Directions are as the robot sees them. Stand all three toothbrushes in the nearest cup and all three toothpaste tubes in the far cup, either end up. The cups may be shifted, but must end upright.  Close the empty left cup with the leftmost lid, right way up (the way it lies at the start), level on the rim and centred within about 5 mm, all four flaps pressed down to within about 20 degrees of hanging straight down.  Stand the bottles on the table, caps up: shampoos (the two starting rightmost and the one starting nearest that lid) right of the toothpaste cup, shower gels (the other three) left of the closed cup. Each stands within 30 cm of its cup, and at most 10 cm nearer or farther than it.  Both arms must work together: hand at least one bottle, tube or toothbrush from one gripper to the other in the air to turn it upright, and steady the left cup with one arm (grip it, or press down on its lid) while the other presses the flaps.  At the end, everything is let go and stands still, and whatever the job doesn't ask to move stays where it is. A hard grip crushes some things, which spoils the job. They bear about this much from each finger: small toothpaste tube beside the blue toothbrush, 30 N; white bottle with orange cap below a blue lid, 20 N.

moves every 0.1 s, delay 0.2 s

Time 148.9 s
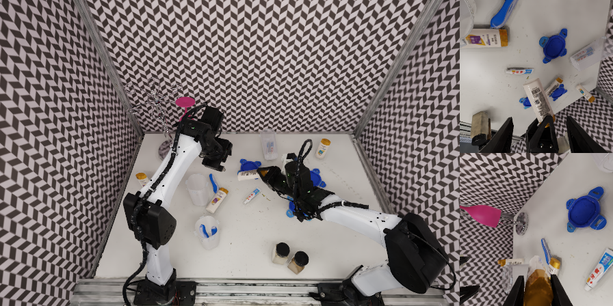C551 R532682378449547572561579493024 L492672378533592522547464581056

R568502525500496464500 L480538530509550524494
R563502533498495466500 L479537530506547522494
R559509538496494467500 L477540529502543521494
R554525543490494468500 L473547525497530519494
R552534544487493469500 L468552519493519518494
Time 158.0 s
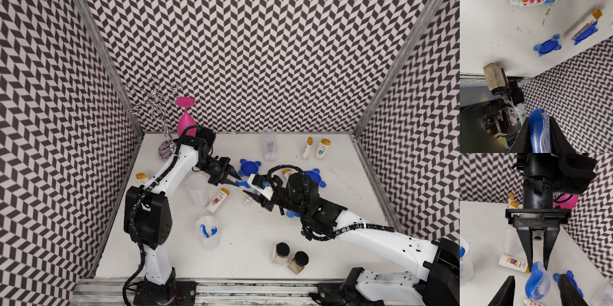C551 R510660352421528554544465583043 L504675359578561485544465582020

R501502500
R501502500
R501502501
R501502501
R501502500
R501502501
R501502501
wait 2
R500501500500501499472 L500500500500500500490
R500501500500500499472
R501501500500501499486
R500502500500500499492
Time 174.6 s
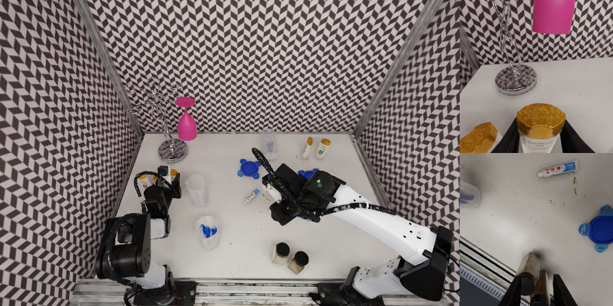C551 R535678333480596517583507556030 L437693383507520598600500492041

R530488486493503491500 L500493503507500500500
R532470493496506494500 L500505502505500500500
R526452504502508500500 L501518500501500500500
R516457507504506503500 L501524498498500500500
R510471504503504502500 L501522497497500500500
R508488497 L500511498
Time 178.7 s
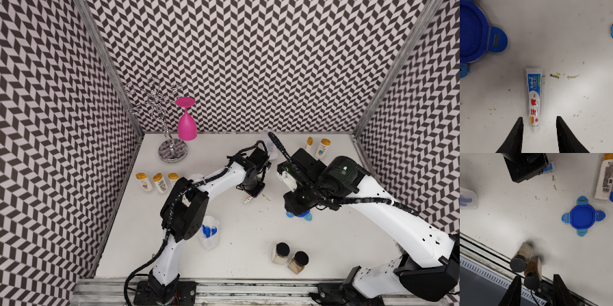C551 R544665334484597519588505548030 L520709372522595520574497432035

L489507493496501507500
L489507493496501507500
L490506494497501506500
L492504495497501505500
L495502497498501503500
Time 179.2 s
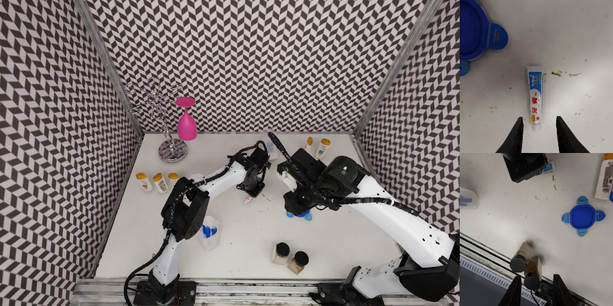C551 R544665334484597519588505548030 L518710371519597518573498432035

L498501498
hold
hold
hold
hold
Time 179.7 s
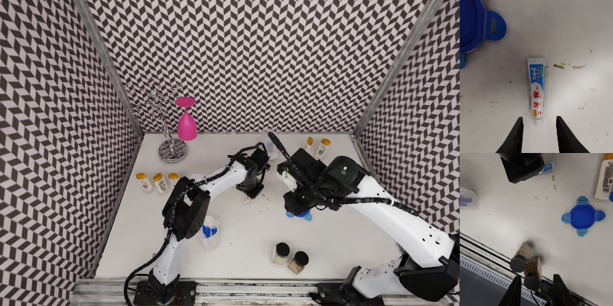C551 R544665334484597519588505548030 L517711370516597516573499431035

L504504505502500498500
L508507510504500496500
L508518510503500497500
L505530508
L501535503
L500534501499500500500
L500527500499500500500
L500522500500500500500
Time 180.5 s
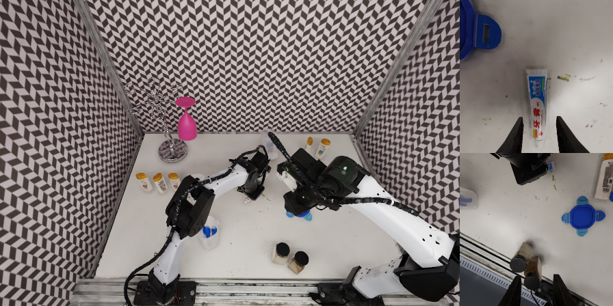C551 R544665334484597519588505548030 L518719372517597517572500431035

L499517498
L497514497499500500500
L497511498499499500495
L497511498499499500495
L498511497499500500490
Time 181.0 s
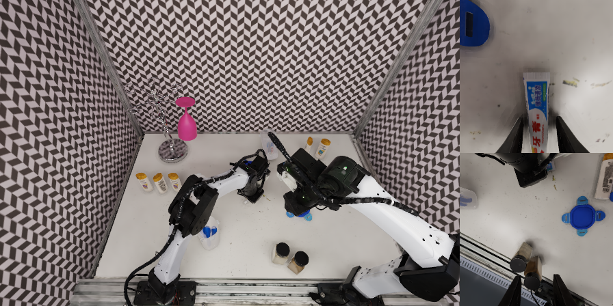C551 R544665334484597519588505548030 L519723372517597518572500431033

L497511496498500501490
L497511495498500501490
L496511495498500501490
L496511494497500502492
L496511494497500502494
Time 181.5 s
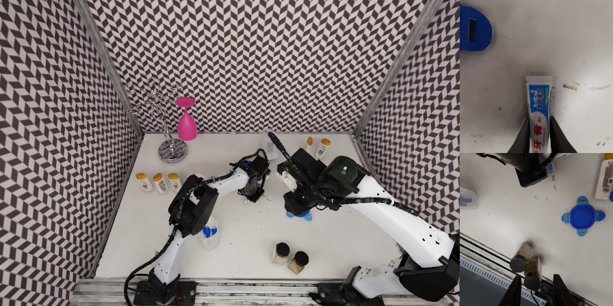C551 R544665334484597519588505548030 L519723373518597519572500431020

L496511494497500502495
L495511494497500502495
L495511494497500502505
L495511494497500502500
L495511493497500502500
L494511492496500503500
R497499499497495504500 L490503488495500504500
R493499498494491508500 L487495484494500505500
R494497506490489516500 L495469495501499499500
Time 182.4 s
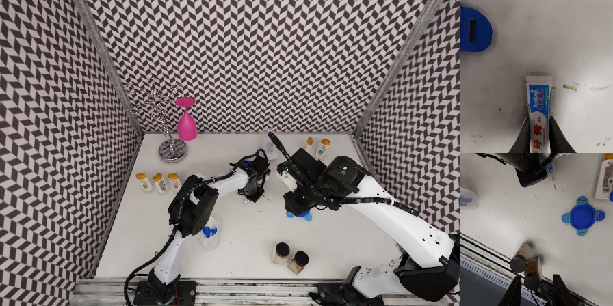C551 R544665334484597519587506548030 L519723373518596519572500431019

R495494515487487523500 L505444506508499493500
R499493528488488530522 L516417516520498483500
R498491536490487534522 L528393526533497473500
R495490543495488537512 L530390524539496467500
R492489548500489539500 L529399517539496466500
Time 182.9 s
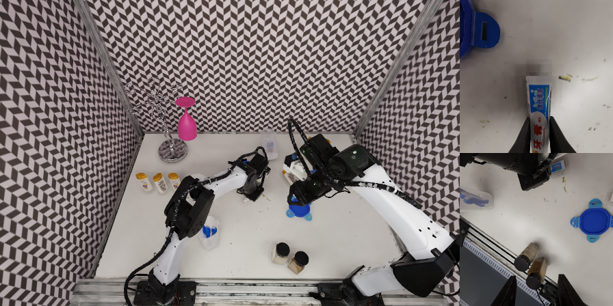C551 R548665342461592504582533548051 L520711374525593527573501431019

R486490556505491538500 L525421511533496469500
R482491562508493536500 L522434509529496471500
R475494567509494533500 L518445508524497475500
R472497569509495530500 L515448506521497477500
R475499557507496524500 L513452506517498482500
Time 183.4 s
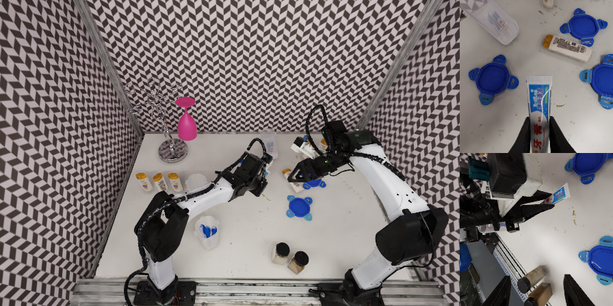C551 R548668365429571502562561548051 L526693374547569554574502433019

R480500544504497518500 L510458504513498485500
R486494529505499513500 L508461504510498488500
R490489522506500510500 L505464503508498490500
R485492516505500508500 L504465503508498491500
R479498513504500507500 L504466503508499491500
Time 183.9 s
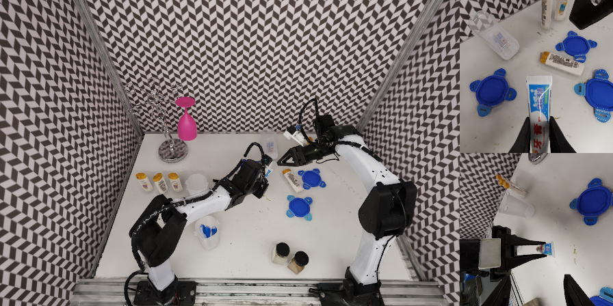C551 R542671381418558504551568552051 L528690375552561560575501434019

R473506506501499506500 L504466503507499491500
R469514499497498505500 L504466503507499492500
R474513494496497503500 L504469502506499493500
R481508496497497503500 L503479502504499495500
R489504499498498503495 L502490502502499497500
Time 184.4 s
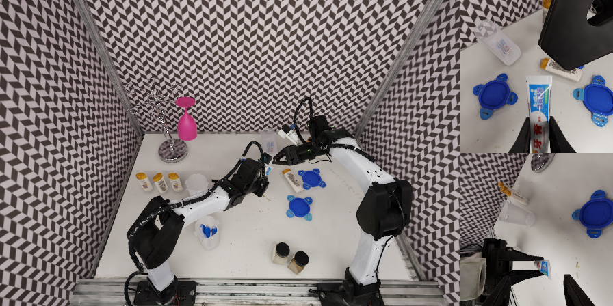C551 R535674382417555505549569553051 L529684375555555563575500434019

R493504500498499502495 L501498502
R494505499498499502490
R494504499498498502490
R495504499499498502490
R494503499499498502490
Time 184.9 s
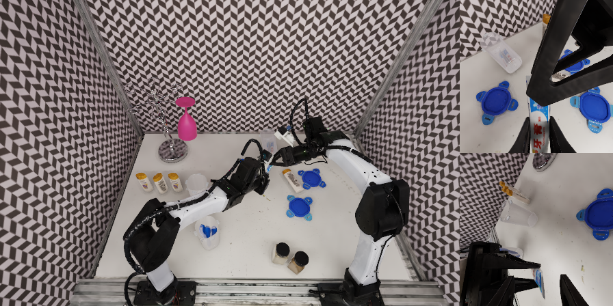C551 R534675382416555505549570552039 L529682375556552565576500435019

R495502499499498502492
R496502499
R497502499
hold
hold
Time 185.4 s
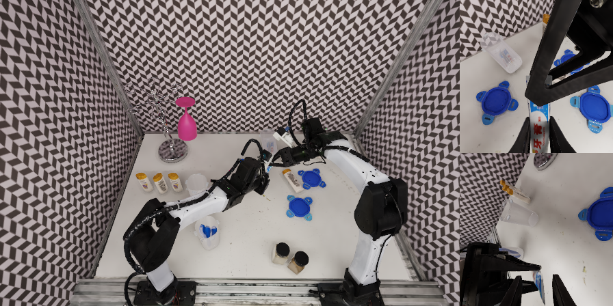C551 R533676382416554503547571552028 L529682375556552565576500435019

hold
hold
L500502500
L500503500
L500503500
L500503500
L500503500
L500503500
L500503500
L500502500
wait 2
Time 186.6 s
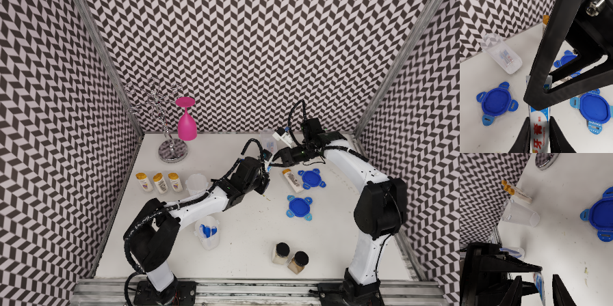C551 R532675382415553503547571552028 L529682375556552565576500435019

hold
R501499500500500500477
R501499500500500500477
R501499500500500500490
R498497497 L499502499
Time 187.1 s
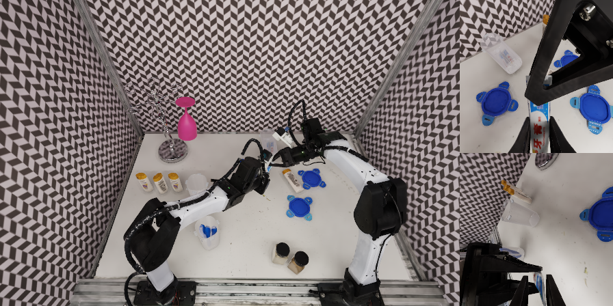C551 R533676383416554504548570553004 L529681376556552565576500435019

R498497497 L499502499
R498497497 L499502499
R498497497 L499502499
R498497497 L499502499
R498497497 L499501499500500501515
R498497498 L498499498500500501515
R499498499 L492490491500500500510
R502500503 L486481485
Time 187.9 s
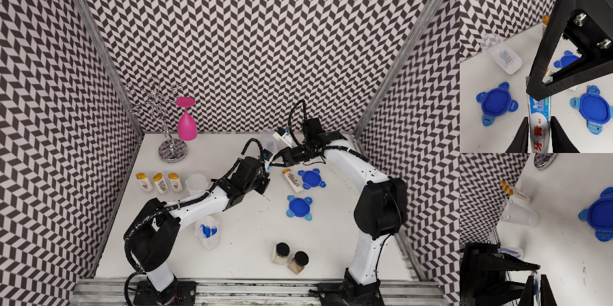C551 R532675381415552502546572552004 L529681376555552565576500435033

R508504508502504494500 L482479480
R512507510502505489500 L481480477
R519499526509511480500 L486491482
R525489543517515473500 L491502487
R528478558524520470500 L495506492
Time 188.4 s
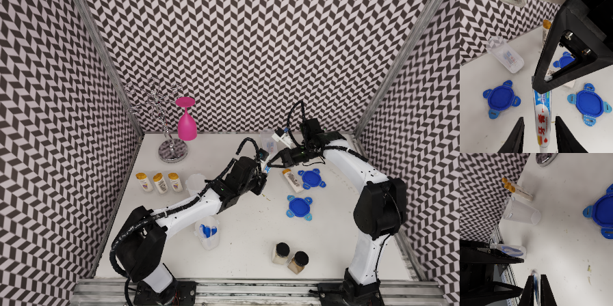C551 R533675382418557503550570552004 L525675371556551565576500435033

R530474565526524468500 L496505494
R530475568526528469500 L497501495
R532475571527532471500 L497500496
R531494565522533473500 L497500496
R529509561518533474500 L497499496
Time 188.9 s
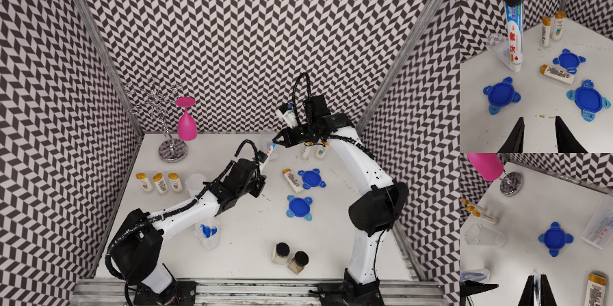C551 R540658403443570542578529556004 L524677370555552565576500435033

R522521547512526480500 L498496497
R515524536508520485500 L499496499
R513513524506514491500 L500498500
R512504519506511494500
R510501516505509496500
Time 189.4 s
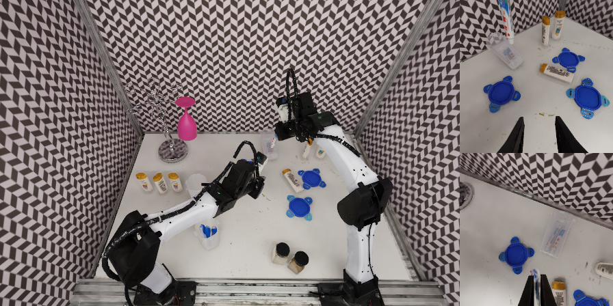C551 R543664414470575559592505540004 L523676369556552565576500435033

R509501515505508497500
R507501514504507498500
R506500514504506499500
R505500512504505499500
R504499508503504499500
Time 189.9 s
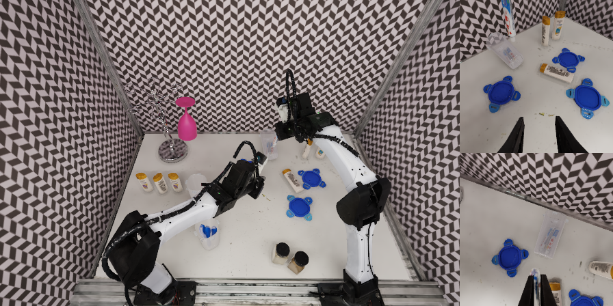C551 R545664416474574562593502536004 L523676369556552565576500435033

R503496505503503500500
R502496502
R500498500
R500500498
R500500498
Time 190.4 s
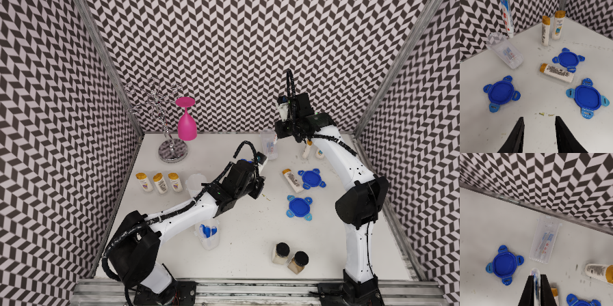C551 R546664419477572565595500533004 L523676369556552565576500435033

R500500497
R500500497
R500500497
R500498498
R500496498
R500495498
R500495499
